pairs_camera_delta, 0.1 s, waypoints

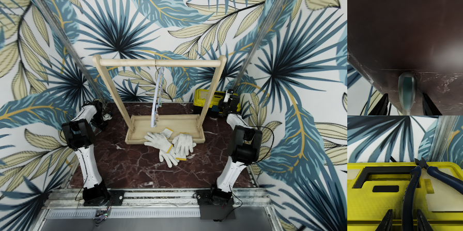R 374 -108 866, 15 -48 87, 98 15 -9, 31. L -567 102 897, -28 66 70, 88 46 -8, 45. Camera 796, 2 -62 -78

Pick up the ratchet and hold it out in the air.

R: grip=+1 | L: grip=-21
